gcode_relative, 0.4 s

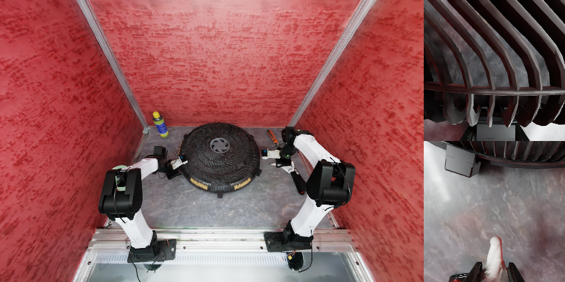R 352 -358 103, -1 1 -100, 95 -30 -1, 21. L 378 223 19, 22 -45 -86, -89 -45 1, 27. Camera -25 52 797, 63 -4 -77, -6 -100 1

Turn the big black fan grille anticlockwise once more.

T1 G91 G1 X0.8 Y0.1 Z0.6 A0.0 B-0.2 C-0.1 S0.0
T2 G91 G1 X-35.5 Y-19.7 Z-1.0 A0.4 B-0.8 C8.9 S10.3
